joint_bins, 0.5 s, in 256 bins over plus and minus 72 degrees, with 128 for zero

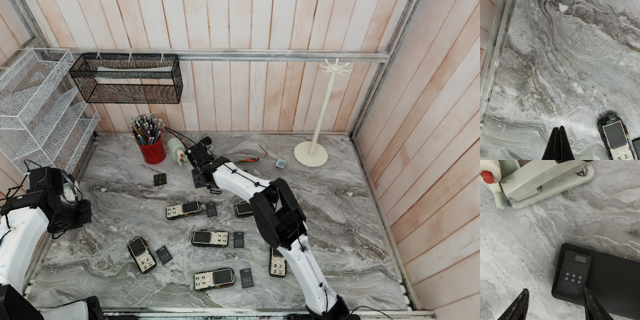R joints 41 136 112 -33 14 20, 474 41 57, 55 16 -82, 27 -96 -1, 55. L joints 16 70 56 -54 0 -1, 262 384 140, 35 11 -93, 29 -96 0, 0. Camera -120 -73 870, 64 -1 -77, -1 -100 0

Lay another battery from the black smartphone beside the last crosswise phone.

127 137 136 124 131 134 147 128 128 128 128 128 128 0
